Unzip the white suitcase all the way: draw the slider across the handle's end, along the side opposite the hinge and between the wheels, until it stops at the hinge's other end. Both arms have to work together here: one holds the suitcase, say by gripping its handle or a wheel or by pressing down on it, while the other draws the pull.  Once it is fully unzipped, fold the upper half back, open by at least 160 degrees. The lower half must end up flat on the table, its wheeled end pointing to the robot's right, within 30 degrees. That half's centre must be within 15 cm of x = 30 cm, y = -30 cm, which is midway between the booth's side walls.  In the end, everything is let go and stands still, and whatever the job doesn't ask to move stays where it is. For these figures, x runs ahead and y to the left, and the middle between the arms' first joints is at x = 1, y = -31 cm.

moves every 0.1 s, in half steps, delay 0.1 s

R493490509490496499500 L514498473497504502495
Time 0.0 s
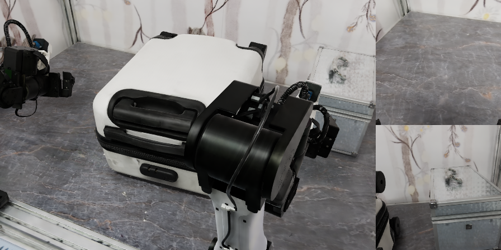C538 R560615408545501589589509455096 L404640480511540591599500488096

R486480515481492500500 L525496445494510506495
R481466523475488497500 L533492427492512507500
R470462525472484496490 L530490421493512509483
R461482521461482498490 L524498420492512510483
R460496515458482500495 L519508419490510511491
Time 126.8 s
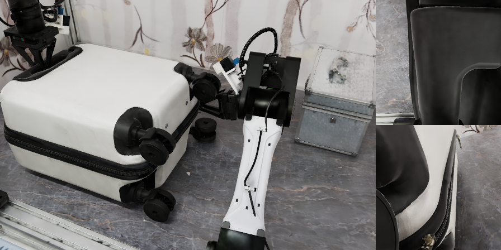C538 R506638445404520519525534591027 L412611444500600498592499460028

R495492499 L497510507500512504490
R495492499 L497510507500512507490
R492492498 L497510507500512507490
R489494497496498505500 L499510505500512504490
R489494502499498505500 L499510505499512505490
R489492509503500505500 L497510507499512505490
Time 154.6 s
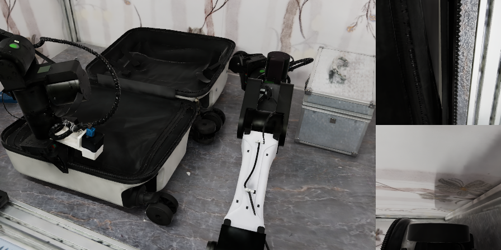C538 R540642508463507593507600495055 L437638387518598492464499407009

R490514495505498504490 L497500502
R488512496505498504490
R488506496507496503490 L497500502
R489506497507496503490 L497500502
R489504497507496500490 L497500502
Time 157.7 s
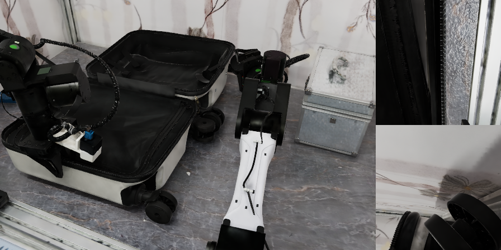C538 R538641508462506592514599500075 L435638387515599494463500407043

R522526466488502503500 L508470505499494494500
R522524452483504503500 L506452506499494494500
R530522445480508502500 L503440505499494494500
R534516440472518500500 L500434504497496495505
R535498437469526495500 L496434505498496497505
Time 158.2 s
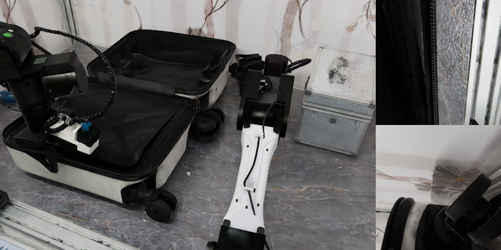C538 R538644502462511592513599493075 L435632387515599495463501407051

R527466437473530490500 L490434506496496498505
R525448436476530487500 L485432507
R518442433477528486500 L476430507
R512452427476524484500 L469432507
R504458421476524487500 L460434503494498506500
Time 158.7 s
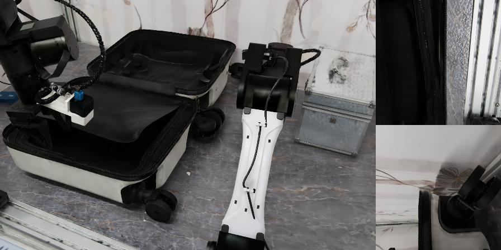C538 R541632490477521595515597482075 L435617390520598496464504407056

R499462417475522489500 L454436497493498509500
R501478427476520491500 L460458487489500509500
R504494444480516493500 L468482475485502509500
R507516456481512495500 L475502470482502509500
R507536461477510497500 L483504468481502507500
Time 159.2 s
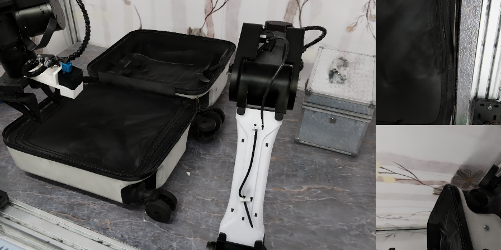C538 R540616479487524596519596479075 L432607395520598503465510407057

R504540465477508497500 L489504467480502505500
R503530466480508498500 L492504467479502503500
R501520467483506499500 L494502471480500502500
R499516468485506498500 L498502473484500500500
R500518469485506498500 L498502478487500501500
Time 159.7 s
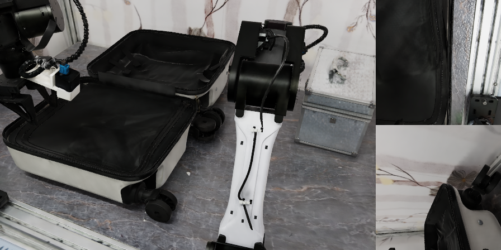C538 R541615476491527596519595475075 L430607393517599500465506407057

R500526472483506499500 L501502483490500499500
R502534476483504499500 L500502488493500500500
R501538478483504499500 L500502493
R501540478483504499500
R502538480484504500500
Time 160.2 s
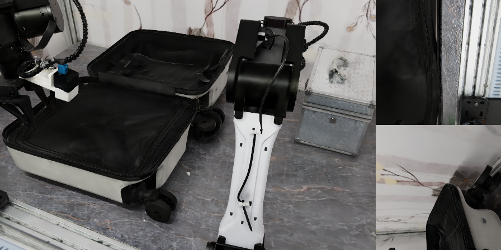C538 R540613475492527596519595475075 L430607391517598494464501407057

R502538480484502500500
R501530483486502499500
R502518487490502499500
R503508493
hold
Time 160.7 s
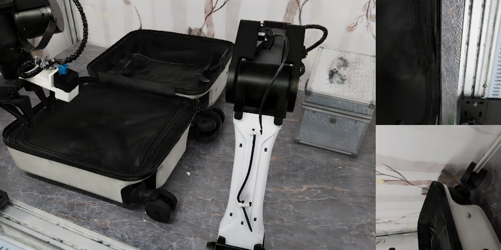C538 R540618472493534594519593468075 L430607391517598494465500406057

hold
hold
hold
hold
hold
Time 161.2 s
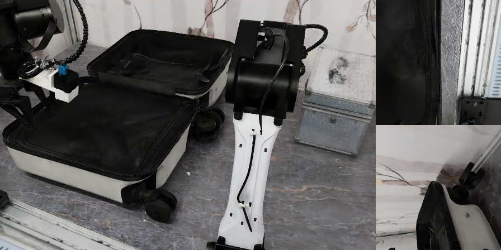C538 R541618472493535594519592467075 L430608391517598494465500406057

hold
hold
hold
hold
hold
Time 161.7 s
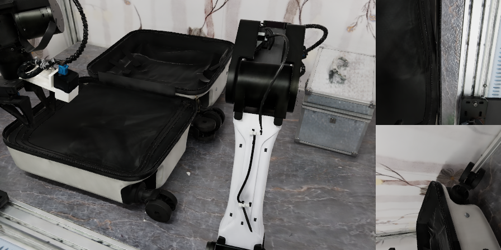C538 R541618472493535594519592467075 L430608391517598494465500406057

hold
hold
hold
hold
hold
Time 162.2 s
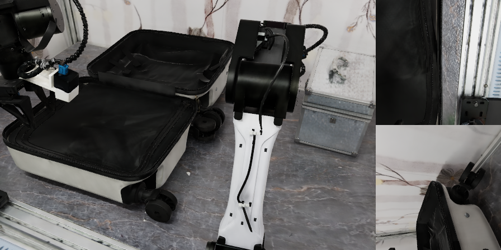C538 R541618472493535594519592467075 L430608391517598494465501406057

done
